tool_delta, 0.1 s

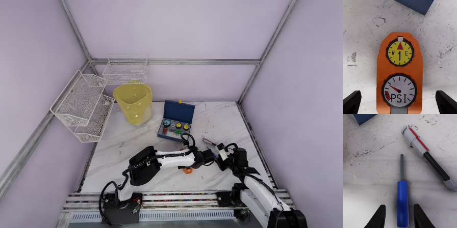R 304 862 356, -34 72 60, 87 0 50, 36. L 107 841 333, -10 90 42, 98 1 21, 93. Camera 901, 1 77 64, 100 -2 0

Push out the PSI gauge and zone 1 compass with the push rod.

R511506497500491501499 L493501531500500501501
